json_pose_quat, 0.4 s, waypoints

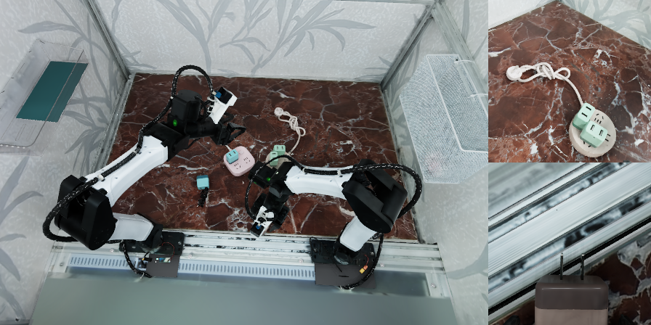R 79 -51 27, -36 23 -90, 50 87 2, 60. L 318 54 242, 47 -76 -45, -78 -59 19, 62. Camera -173 9 922, 47 2 -88, 5 -100 1
{"right": {"position": [0.079, -0.051, 0.027], "rotation": [0.209, -0.248, -0.944, -0.066], "gripper": 0.060}, "left": {"position": [0.318, 0.054, 0.242], "rotation": [0.302, 0.782, -0.335, 0.430], "gripper": 0.062}}

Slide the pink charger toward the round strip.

{"right": {"position": [0.080, -0.049, 0.020], "rotation": [0.208, -0.253, -0.943, -0.062], "gripper": 0.061}, "left": {"rotation": [0.301, 0.784, -0.335, 0.428], "gripper": 0.064}}
